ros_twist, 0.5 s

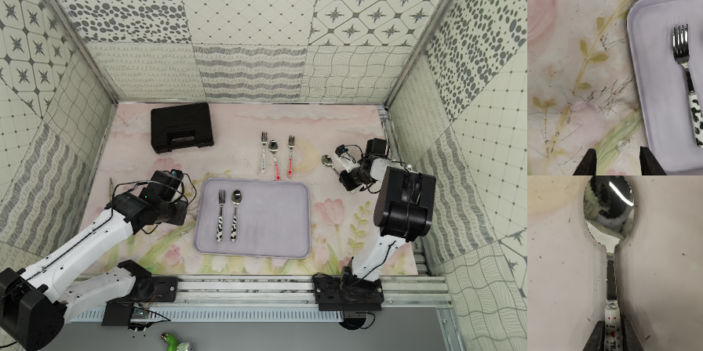R 379 -344 14, 35 22 -91, 52 -85 0, 13. L 217 210 109, 40 -9 -91, -22 -98 0, 34. Camera -113 -36 929, 48 -2 -88, 0 -100 2

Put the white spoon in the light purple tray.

right_twist: {linear: {x: -0.059, y: 0.062, z: 0.077}, angular: {x: 0.03, y: -0.09, z: -0.21}}
right_gripper: {position: 0.000}
left_twist: {linear: {x: 0.000, y: 0.000, z: 0.000}, angular: {x: 0.00, y: 0.00, z: 0.00}}
left_gripper: {position: 0.033}
